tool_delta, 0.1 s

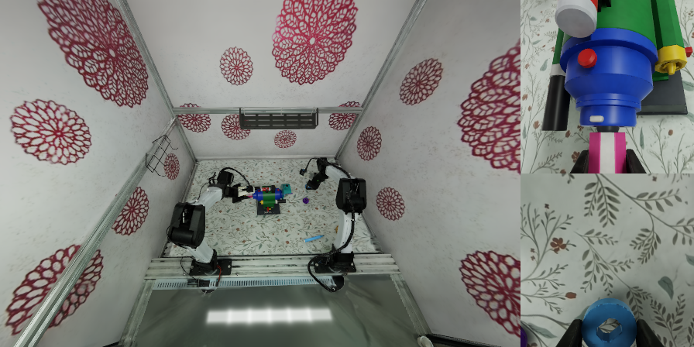R 330 841 602, -26 95 18, 56 -1 83, 39. L -74 767 482, 69 68 27, 7 31 -95, 26. Camera 878, 0 76 65, 100 0 0

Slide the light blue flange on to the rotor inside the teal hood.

R492479484506502478461 L500500500500500500474
